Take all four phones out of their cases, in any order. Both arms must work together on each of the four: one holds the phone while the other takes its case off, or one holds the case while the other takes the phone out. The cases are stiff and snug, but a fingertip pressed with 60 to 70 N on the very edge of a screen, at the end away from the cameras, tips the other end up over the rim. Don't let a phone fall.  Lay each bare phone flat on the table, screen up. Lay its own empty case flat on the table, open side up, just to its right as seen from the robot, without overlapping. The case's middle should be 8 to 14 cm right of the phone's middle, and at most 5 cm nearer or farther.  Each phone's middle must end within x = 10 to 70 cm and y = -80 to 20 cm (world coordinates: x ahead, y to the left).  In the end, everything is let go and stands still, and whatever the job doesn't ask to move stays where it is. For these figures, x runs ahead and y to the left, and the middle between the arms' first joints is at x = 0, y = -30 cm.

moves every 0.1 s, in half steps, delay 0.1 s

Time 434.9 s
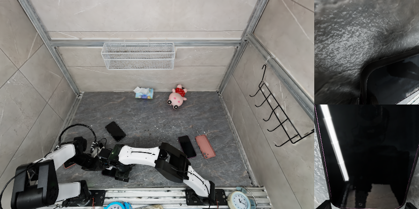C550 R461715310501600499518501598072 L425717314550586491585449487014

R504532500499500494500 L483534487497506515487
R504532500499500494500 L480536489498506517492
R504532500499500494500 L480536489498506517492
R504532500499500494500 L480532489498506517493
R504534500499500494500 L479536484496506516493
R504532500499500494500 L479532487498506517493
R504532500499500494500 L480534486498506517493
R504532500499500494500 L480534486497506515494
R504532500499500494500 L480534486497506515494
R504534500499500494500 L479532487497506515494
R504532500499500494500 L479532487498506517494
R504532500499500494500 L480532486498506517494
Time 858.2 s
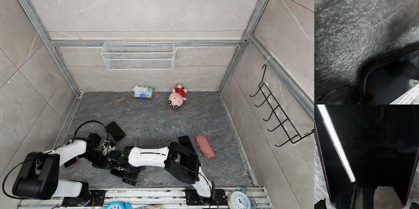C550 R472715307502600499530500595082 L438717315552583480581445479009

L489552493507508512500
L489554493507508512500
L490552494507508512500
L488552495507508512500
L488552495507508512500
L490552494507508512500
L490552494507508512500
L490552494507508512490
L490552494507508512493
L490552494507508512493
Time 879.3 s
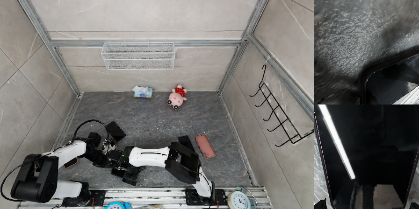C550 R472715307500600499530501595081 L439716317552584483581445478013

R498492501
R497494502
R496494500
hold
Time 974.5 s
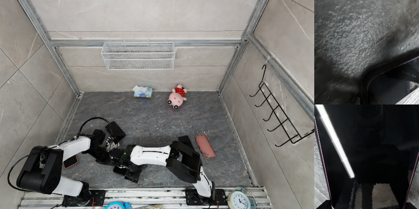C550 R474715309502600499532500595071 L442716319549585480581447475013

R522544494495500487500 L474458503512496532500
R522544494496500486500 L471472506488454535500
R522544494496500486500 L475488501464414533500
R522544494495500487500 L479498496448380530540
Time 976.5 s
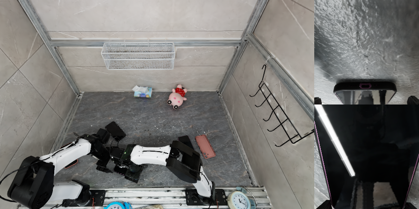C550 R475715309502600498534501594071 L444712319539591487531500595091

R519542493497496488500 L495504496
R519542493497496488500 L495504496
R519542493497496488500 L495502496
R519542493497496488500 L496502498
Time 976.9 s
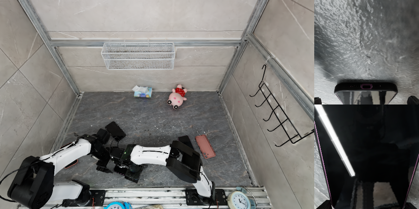C550 R475715309502600498534501594071 L444712319539591487530501595091

R519542493497496488500 L496502498
R519542493497496488500
R519542493497496488500
R519542493497496488500
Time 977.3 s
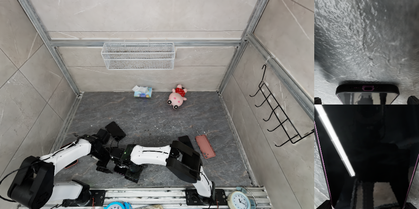C550 R475715309502600498534501594071 L443712319538591487530501595091

R519542493497496488500
R519542493497496488500
R519542493497496488500 L505504501
R519542493497496488500 L510510501500502500500
R519542493497496488500 L513514502
R519542493497496488500 L511518503
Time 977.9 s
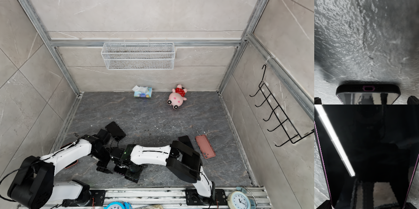C550 R475715309502600498534501594071 L444713318538592486531501595091

R519542493497496488500 L510520506
R519542493497496488500 L510520506
R519542493497496488500 L510518506
R519542493497496488500 L509514507
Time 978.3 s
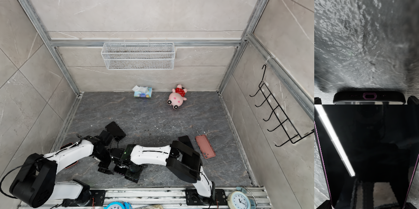C550 R475715309502600498534501594071 L445715318538592486532502595091

R519542493497496488500 L504508507
R519542493497496488500 L504506507
R519542493497496488500 L503504505
R519542493497496488500 L502504503
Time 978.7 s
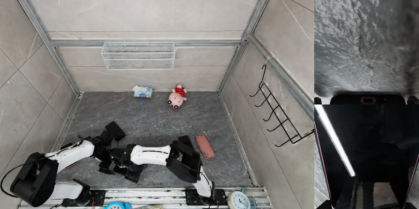C550 R475715309502600498534501594071 L446716318538592486531501595091

R519542493497496488500 L502504503
R519542493497496488500 L502504503
R519542493497496488500
R519542493497496488500
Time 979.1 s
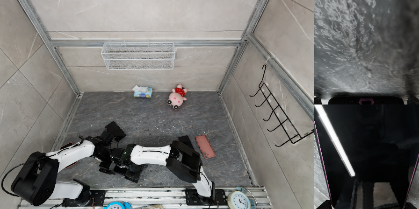C550 R475715309502600498534501594071 L446717318538592486531501595091

R519542493497496488500
R519542493497496488500
R519542493497496488500
R519542493497496488500 L500500500500502500495
R519542493497496488500 L500500500500502500495
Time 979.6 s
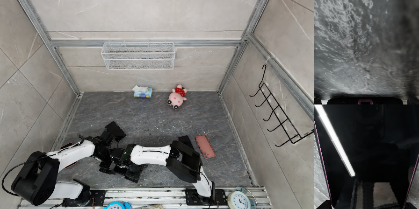C550 R475715309502600498534501594071 L446717319538592487531501595091

R519542493497496488500 L500500500500502500495
R519542493497496488500 L500498500502502499495
R519542493497496488500 L500498500500502500495
R519542493497496488500 L500500500500502500495
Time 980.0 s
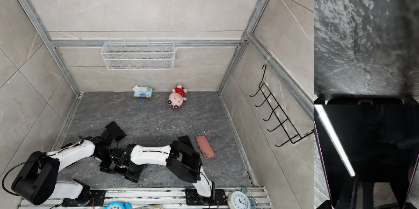C550 R475715309502600498534501594071 L446717319538592486531501595082

R519542493497496488500 L500498500500502500495
R519542493497496488500 L500498500500500500495
R519542493497496488500 L500498500500500500495
R519542493497496488500 L500498500500500500495
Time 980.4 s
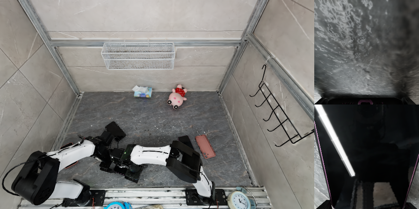C550 R475715309502600498534501594071 L446717319538592486531501595076

R519542493497496488500 L499498498500500500495
R519542493497496488500 L499498498500500500495
R519542493497496488500 L499498498500500500495
R519542493497496488500 L499498498500500500509
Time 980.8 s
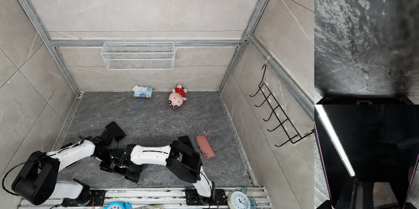C550 R475715309502600498534501594071 L446717319538592487531501595075

R519542493497496488500
R519542493497496488500
R519542493497496488500
R519542493497496488500
R519542493497496488500
R519542493497496488500
R519542493497496488500
R519542493497496488500
R519542493497496488500 L499500498500500500490
R519542493497496488500
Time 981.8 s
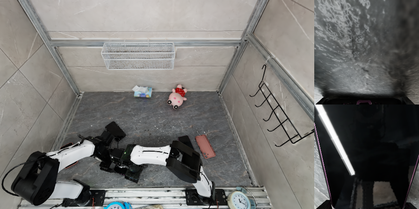C550 R475715309502600498534501594071 L446717319538592487531501595075

R519542493497496488500
R519542493497496488500
R519542493497496488500
R519542493497496488500
R519542493497496488500
R519542493497496488500
R519542493497496488500
R519542493497496488500
R519542493497496488500
R519542493497496488500
R519542493497496488500
R519542493497496488506
R519542493497496488500
R519542493497496488500
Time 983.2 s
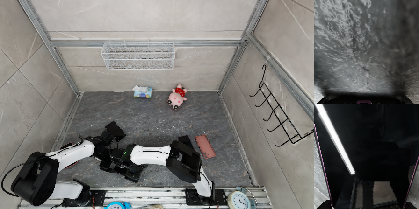C550 R475715309502600498534501594071 L446716319538592487531501595075

R519542493497496488500
R519542493497496488500
R519542493497496488500
R519542493497496488500
R519542493497496488500
R519542493497496488500
R519542493497496488500
R519542493497496488500
R519542493497496488500
R519542493497496488500
R516534495497498490500 L492506498499500505490
R514528496497498490500 L484512496499500510490
R512526497497498490500 L484512496499500510490
R510520497498498492500 L478516494499502514490
R508516498499498494500 L473518493500502516490
R504512500 L470522492499502519490
R504512500 L468522493499500519490
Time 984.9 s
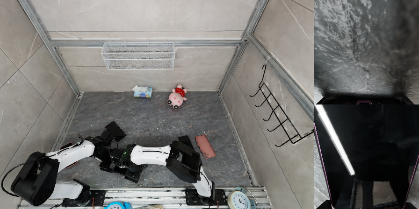C550 R475715309502600498533501594069 L446717319538592487531501595074

R502506503498500497506 L470520492499502519490
R500500504499500498500 L470520492499502519490
R498496504499500498506 L470520492499502519490
R500500500 L500500500500500500490
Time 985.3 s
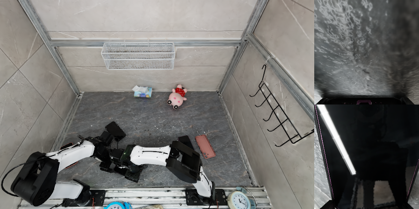C550 R475715309502600498533501594064 L446717319538592487531500595074

R500500500500500500506
hold
hold
hold
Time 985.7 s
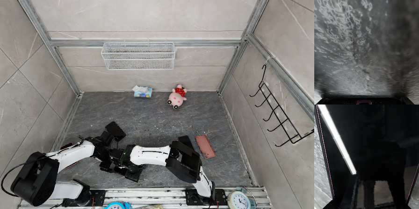C550 R474715308502600498533502594061 L446717319538592488531500595074

hold
R501494502502500503500
R501490502504502507500
R501490502503502505527 L500500500500500500515
R501488502503502505527 L500500500500500500515
R500490504503502501516 L490486503500500500511
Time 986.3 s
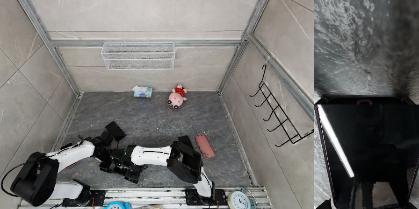C550 R475716308501600498533501594086 L446717318537592486532501595088

R498490508 L483474515
R493488509 L465460520502496499460
R493488509 L459450529503496498460
R493488509 L467448531504498495460
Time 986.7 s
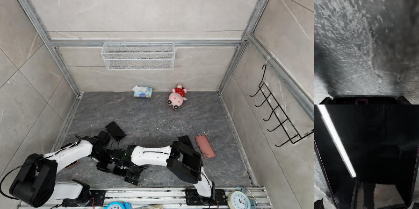C550 R475716308502600498533501594087 L440715318535593485530504595049

R492496507 L487460526521544488463
R492504507 L501472518538586482472
R492506507 L508480518551618477490
R500500500500500500500 L500500500500500500500
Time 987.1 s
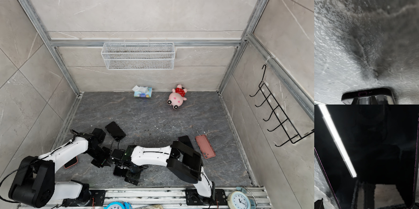C550 R475716308502600498533501594087 L437712318534592483551497586012

R500500500 L500500500500500500500
L501500502497486502500
L504496507
L507494512504498495500
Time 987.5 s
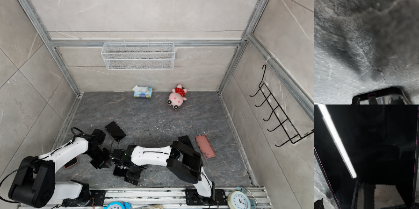C550 R475716309501600499533501594087 L435713316532593481559496581012

L508494514504498495500
L511494515504496495500
L511494515504496495500
L509494516504496495500
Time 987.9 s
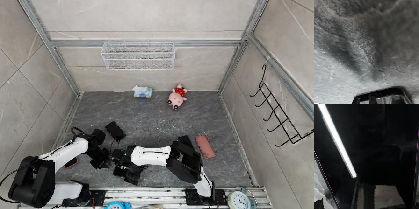C550 R475716309502600498533501594087 L435713316532593481559496581012

R497498502 L508494514504496495500
R497498502 L508494514504496495500
L510494513504496495500
L507494512
L505494509
L504496507
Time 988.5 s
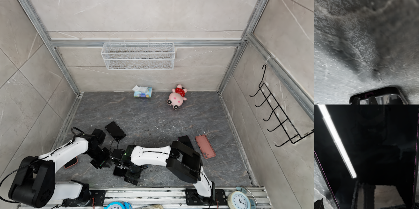C550 R475716309501600499533501594087 L436712317534592482558495582012

L502496503
hold
hold
hold
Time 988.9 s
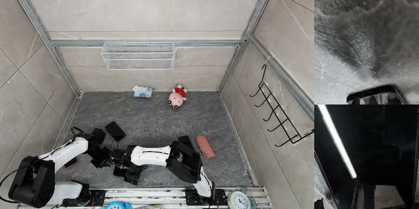C550 R475716309501600499533501594087 L437712318535592483557493582012

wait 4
R500500500501498502500 L493492500
R501502502 L491484501
R502504503501496502500 L488480500
R502504503 L489484497
R504506502502492503500 L491494493509538495500
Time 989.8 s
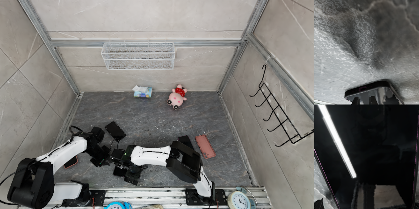C550 R475716309501600499533501595087 L436709319535592485556492582012

R505508504502492503500 L492500491520572491500
R506508503501492502500 L493500492531598486500
R502502503 L494502494537612483500
R502500503 L495502496541618483500
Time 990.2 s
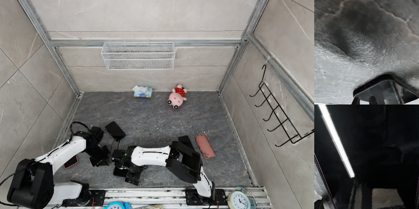C550 R475717309502600499530501596087 L435709319535592483577482561012

R502500503 L496502498543622482500
R502500503 L496502498543624482500
R502500503 L496502498544626481500
R504500502 L494504501533588474500
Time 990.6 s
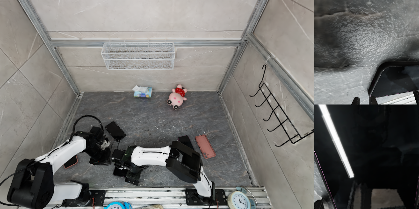C550 R475717309501600499529501596087 L435709318533593483594466498012

R504498502 L493506504522550466500
R501496502 L491508505512520461500
R498494501 L497510499505508458500
R498494501 L505512493503506466500
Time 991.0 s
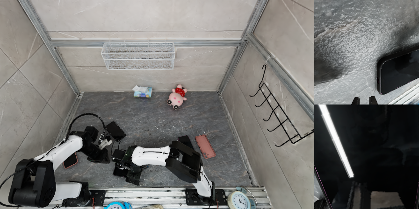C550 R475718309501600499528501596087 L432709321545588486586453481012

R500494500 L511510491503508477500
R500494500 L514508492504510486500
R500494500 L509508492501506490500
R498496501 L507510491499506494500
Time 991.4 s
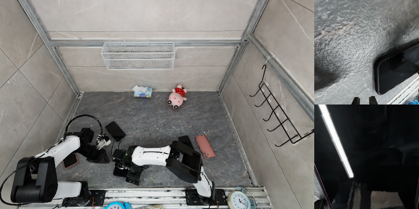C550 R476718309501600499528501596087 L432709321551585487582447480012

L506510490499504494500
L504510491
L501506495
hold
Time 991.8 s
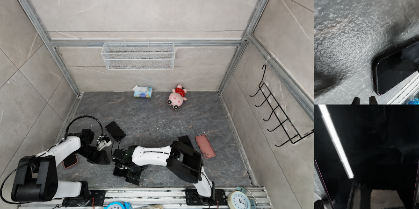C550 R475717309501600499528501596087 L433710319553583485580445478012

hold
hold
hold
R500500500500500500495
R500500500500500500495
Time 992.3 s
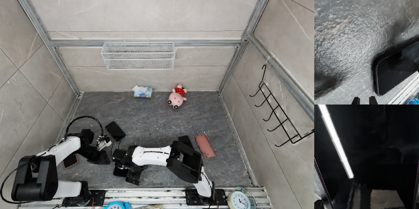C550 R475717309501600499528501596087 L433710320554583485580444478012

R500500500500500500494
R500500500500500500494
R500500500500500500494
R499500498500500500494
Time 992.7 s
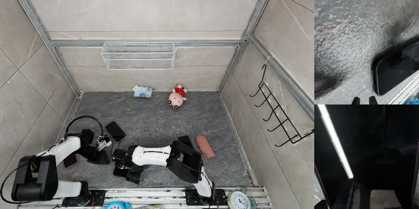C550 R476717310501600500528500596079 L433710320554583485580444478012

R498500497498500501494
R500500496498500501494
R500500496498500501494
R498500497498500501495
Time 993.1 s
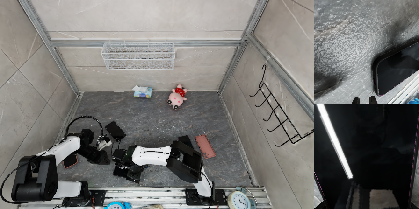C550 R476717310501600500528499596074 L433710320554583485580444478012

R500500496498500501507
hold
hold
hold
